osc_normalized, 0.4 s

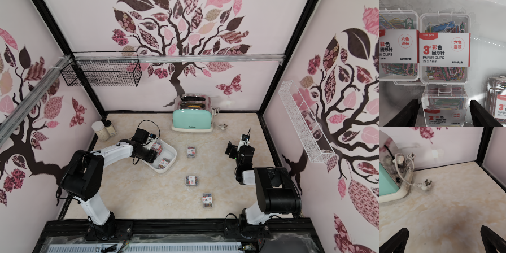R 391 -327 111, 93 -12 -35, -16 -98 -8, 93. L 365 173 47, 34 -15 -93, -40 -92 0, 63. Camera -129 -60 899, 64 0 -77, -1 -100 -1

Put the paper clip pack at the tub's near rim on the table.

[0.000, 0.000, 0.000, 0.000, 0.000, 0.000, -1.00, 0.002, -0.002, 0.001, 0.002, -0.006, 0.007, 0.22]
